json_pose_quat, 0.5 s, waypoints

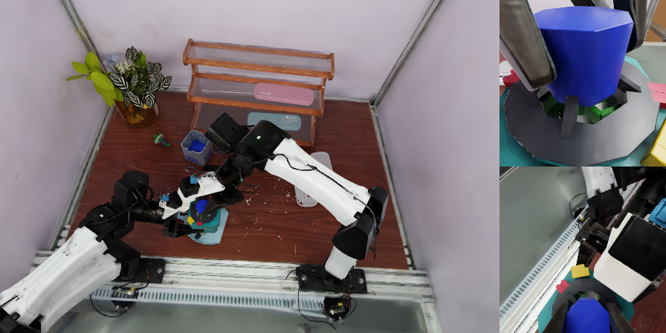R 108 66 280, -41 59 -70, 82 57 -1, 30. L 106 83 196, 0 -96 -28, -100 0 1, 58. Camera -135 -40 883, 51 0 -86, 4 -100 2
{"right": {"position": [0.108, 0.066, 0.280], "rotation": [0.346, -0.430, -0.815, -0.177], "gripper": 0.030}, "left": {"position": [0.106, 0.083, 0.196], "rotation": [0.426, 0.567, -0.565, 0.422], "gripper": 0.058}}

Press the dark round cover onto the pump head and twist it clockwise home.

{"right": {"position": [0.117, 0.061, 0.256], "rotation": [0.300, -0.553, -0.757, -0.176], "gripper": 0.000}, "left": {"position": [0.105, 0.079, 0.221], "rotation": [0.427, 0.527, -0.574, 0.459], "gripper": 0.018}}
